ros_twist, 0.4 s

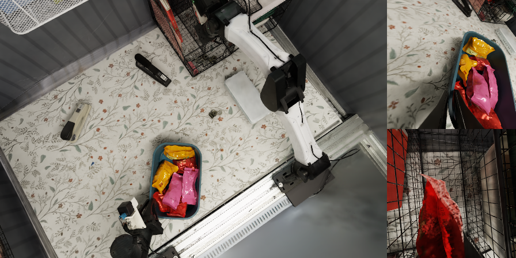R 609 -318 47, 43 -18 -88, -10 -98 15, 14. L 197 184 68, 59 -47 -66, -35 -88 31, 9. Camera 231 -6 774, 13 -9 -99, -55 -84 0

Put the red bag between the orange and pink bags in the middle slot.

right_twist: {linear: {x: -0.009, y: -0.015, z: 0.003}, angular: {x: 0.01, y: -0.02, z: 0.00}}
right_gripper: {position: 0.028}
left_twist: {linear: {x: 0.000, y: 0.000, z: 0.000}, angular: {x: 0.00, y: 0.00, z: 0.00}}
left_gripper: {position: 0.005}
